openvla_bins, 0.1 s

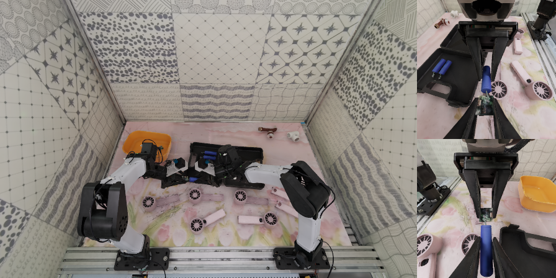R -48 175 850, -91 33 27, -9 -76 64, 18. L -109 172 838, 80 33 51, 10 76 -65, 26. Camera 886, 1 -64 -77

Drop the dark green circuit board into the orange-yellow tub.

129 129 129 127 129 128 13 125 128 127 128 128 128 33
